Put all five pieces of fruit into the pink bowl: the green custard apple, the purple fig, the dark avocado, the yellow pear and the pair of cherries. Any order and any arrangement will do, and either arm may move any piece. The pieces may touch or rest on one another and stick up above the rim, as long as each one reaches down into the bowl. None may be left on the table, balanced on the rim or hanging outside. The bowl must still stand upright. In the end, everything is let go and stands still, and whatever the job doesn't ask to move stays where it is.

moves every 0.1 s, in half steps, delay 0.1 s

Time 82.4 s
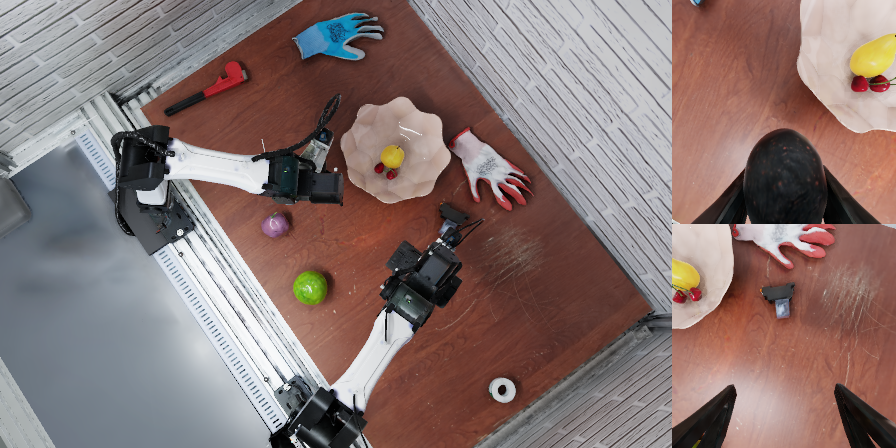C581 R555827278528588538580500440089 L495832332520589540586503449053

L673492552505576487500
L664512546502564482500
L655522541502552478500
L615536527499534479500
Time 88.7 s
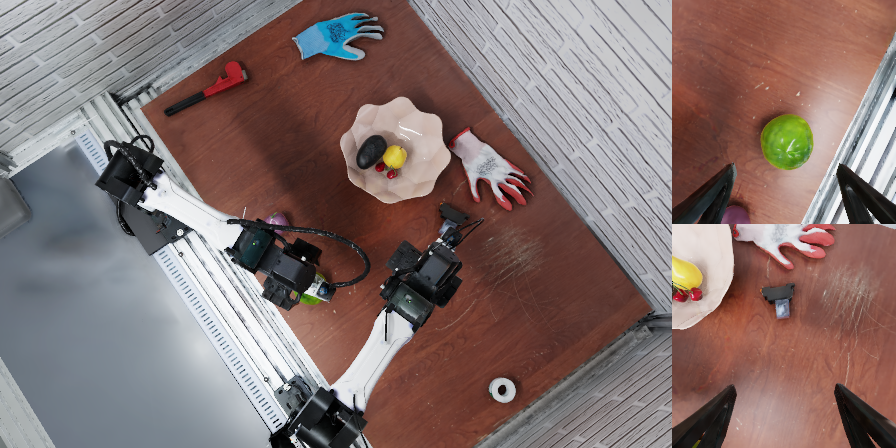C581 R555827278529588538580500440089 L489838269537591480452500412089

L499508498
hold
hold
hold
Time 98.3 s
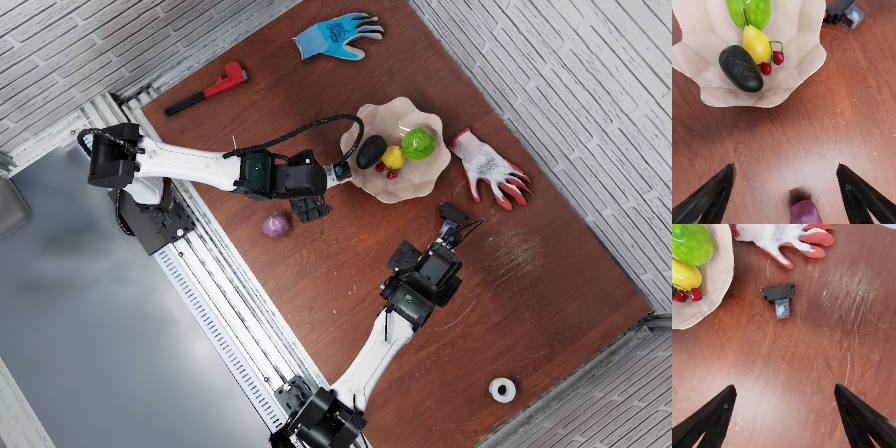C581 R555827278529588538580500440089 L496831318548587513524501403089

L357540429495508519500
L374548435496508516500
L409554459500506515500
L439556480503504513500
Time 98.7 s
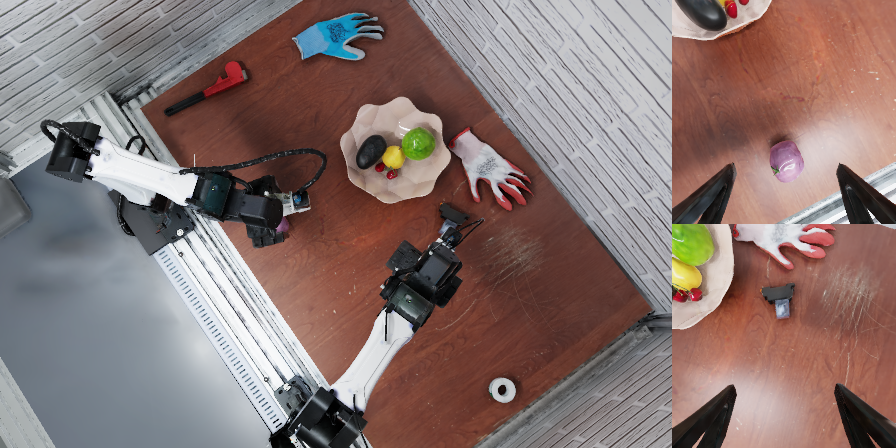C581 R555827278529588538580500440089 L474834305545589505515498401089

L471540499503500511500
L486526505504498507500
L497512503
L497510503
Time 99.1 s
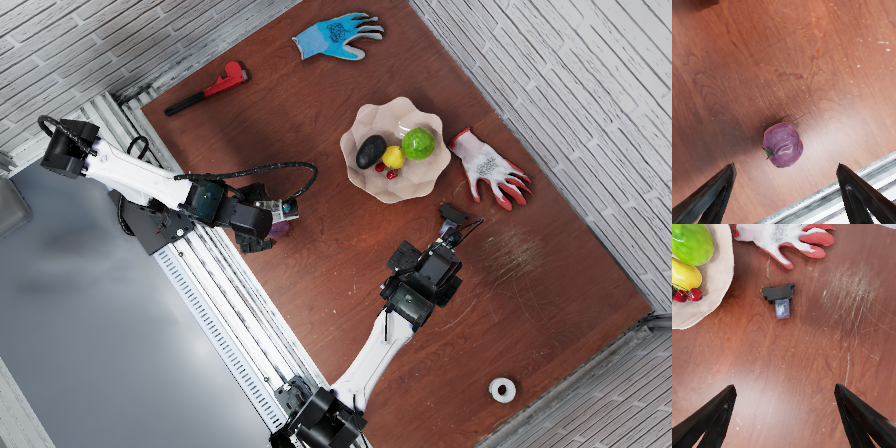C581 R555827278529588538580500440089 L469839303542591505514499401089

L495512503
L495512503
L495512503
L495512503
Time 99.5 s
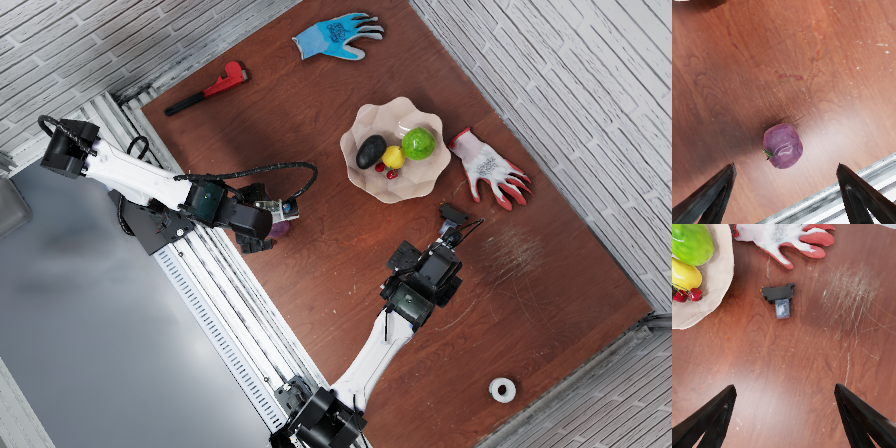C581 R555827278529588538580500440089 L469839303542591505515499401089

L495510503
L496506501
hold
hold
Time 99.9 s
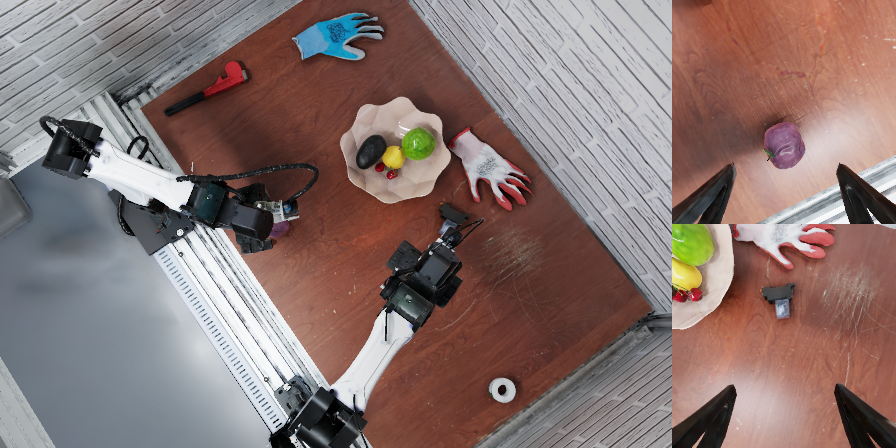C581 R555827278529588538580500440089 L469840304540591506515500401089

hold
L511508497497500495500
L524514494497502489500
L532540496495502488500
L538558495495502486500
L530566497496502491500
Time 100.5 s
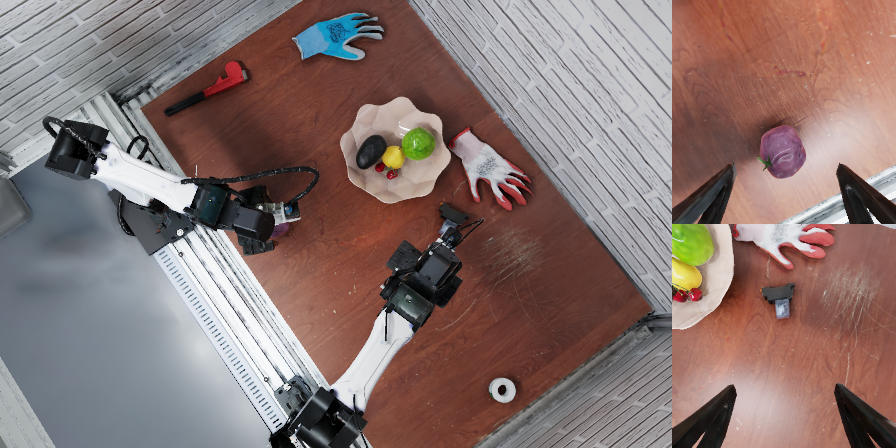C581 R555827278529588538580500440089 L470845303541591506515500401089

L525560500497502495500
L523538500497502495500
L516524500497502495500
L513508499497502495500
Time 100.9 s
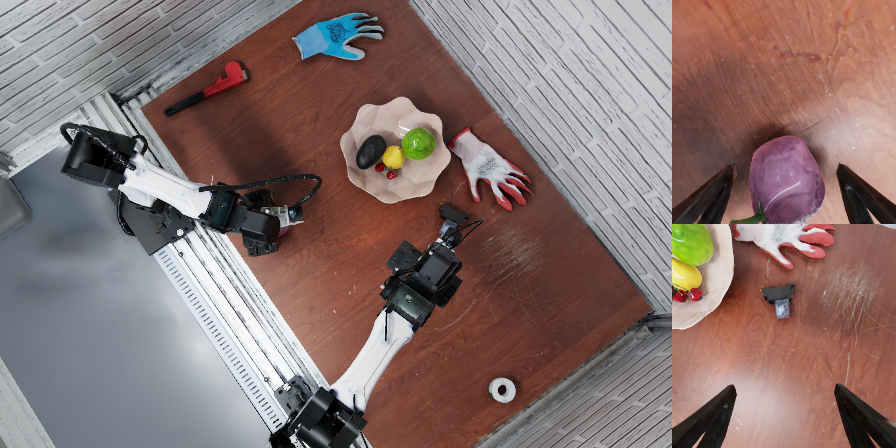C581 R555827278529588538580500440089 L470857304539592507515501401089

L506502500
L508498500
L506498500
L506498500
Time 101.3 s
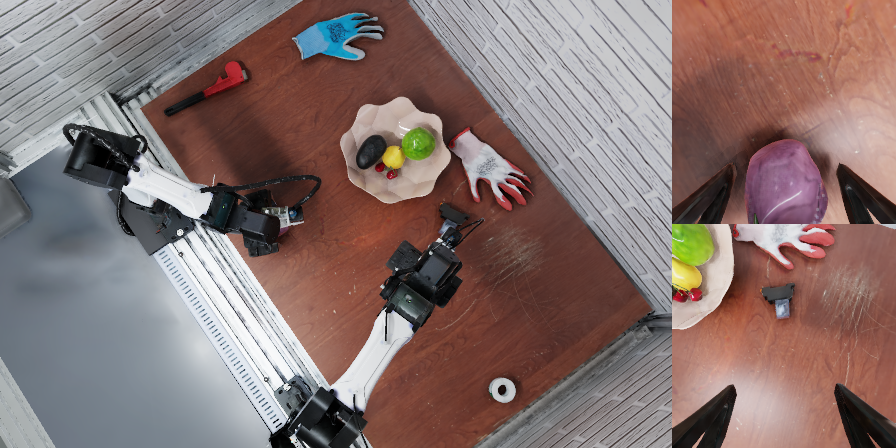C581 R555827278529588538580500440089 L470858304540591507515501401089

L506498500
L506498500498502500460
L504498499498502501460
L502498499498502501476
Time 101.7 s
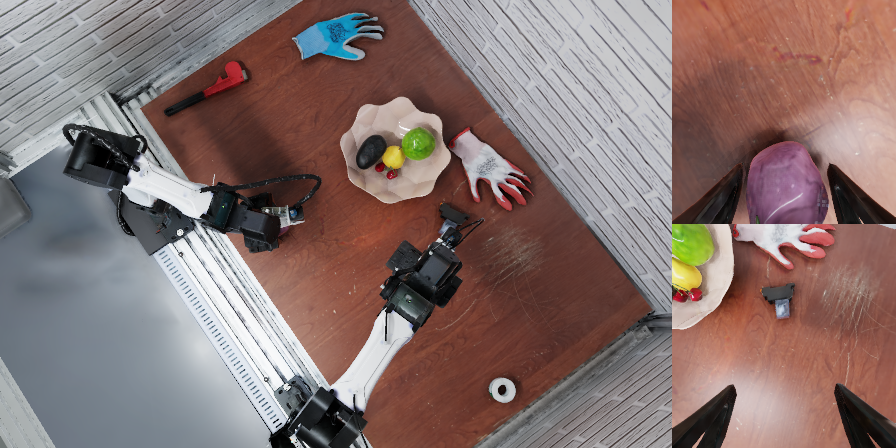C581 R555827278529588538580500440089 L471858304541591507515501401064

L503498497498502501495
L503498497
L503498497
L503498497500500500506
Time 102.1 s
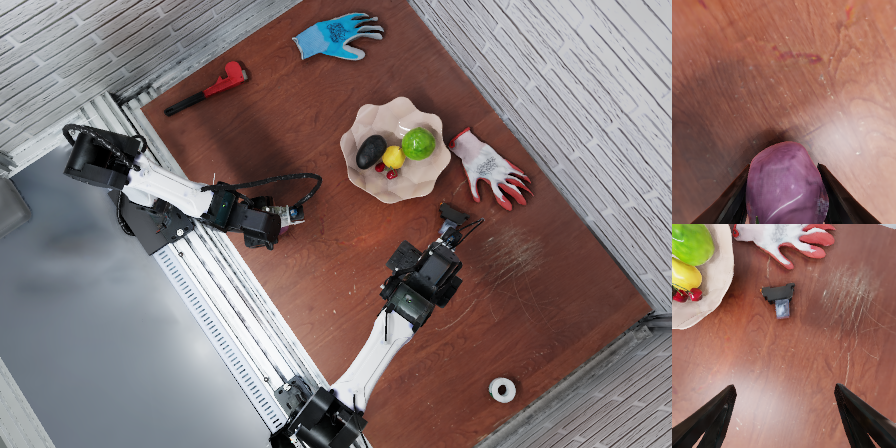C581 R555827278529588538580500440089 L471858304540591506514500401054

L503496497
L502498499
hold
hold
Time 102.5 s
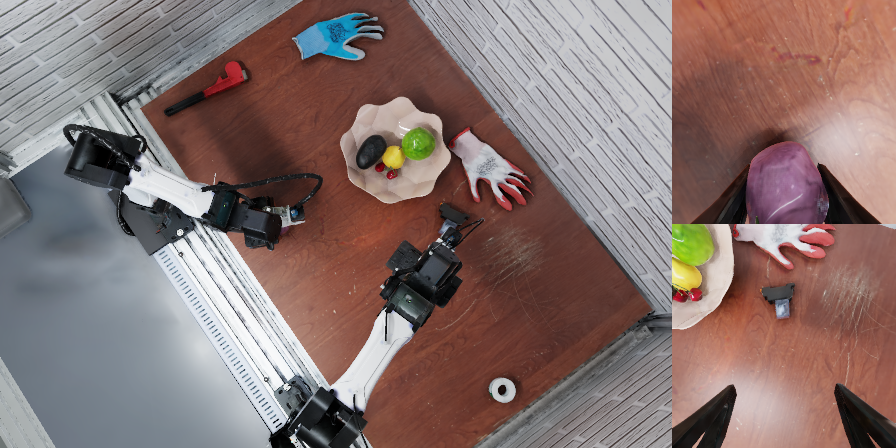C581 R555827278529588538580500440089 L471858304540591506514500401053

hold
L486482505502500507500
L470466513506498516500
L502418523505490512500
L540376531503482503500
L597374547502472492500
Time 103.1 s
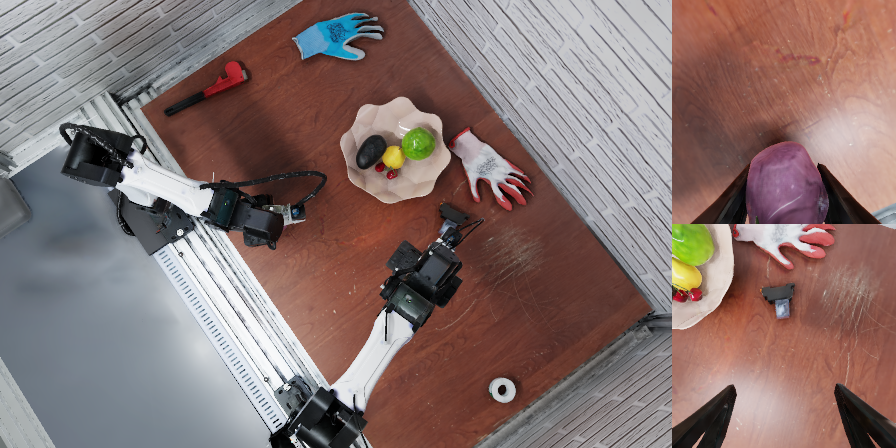C581 R555827278529588538580500440089 L472850305536593508515502401053

L631394562501464488500
L641450577505456495500
L644482582507454498500
L644500584507454498500
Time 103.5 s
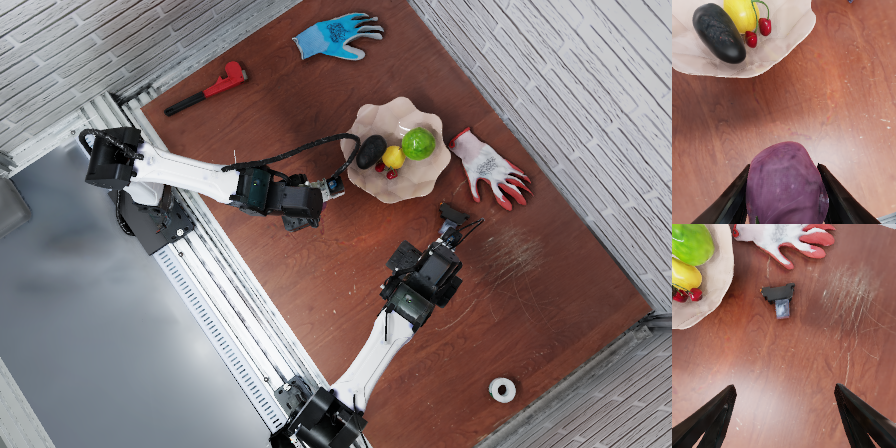C581 R555827278529588538580500440089 L496833313541590513533499406053

L646504584507454496500
L649514581508458494500
L648524577508464494500
L618542563507474496500
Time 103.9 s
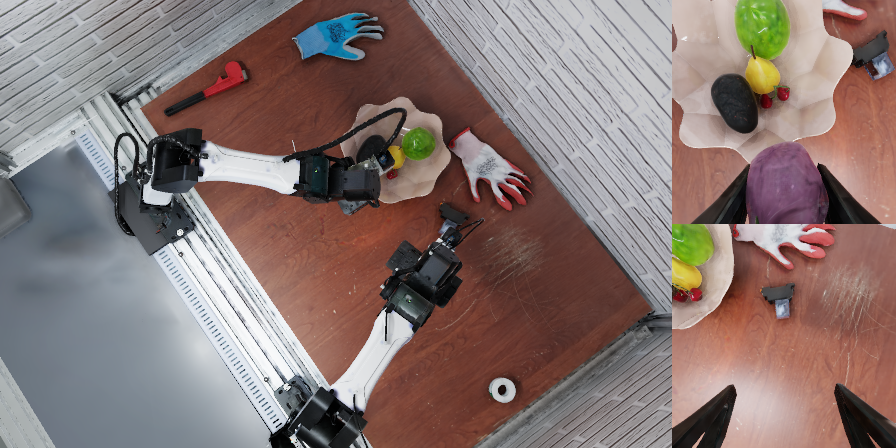C581 R555827278529588538580500440089 L523835324540589523551499414053

L592554554505482495500
L545552536506488500500
L523542524504492499500
L510520517504494499500
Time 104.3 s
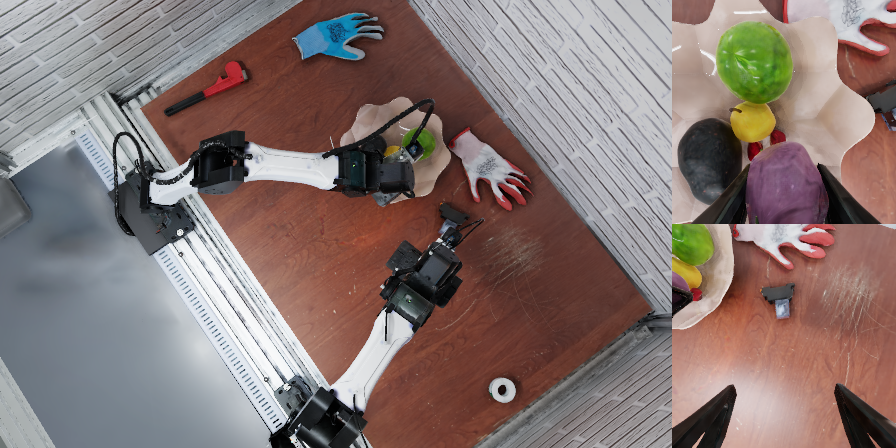C581 R555827278529588538580500440089 L537844330538589526558499418053

L509504515505496497500
L507502514505496497500
L505502514505496497500
L504502516505496497500
L504502516505496497500
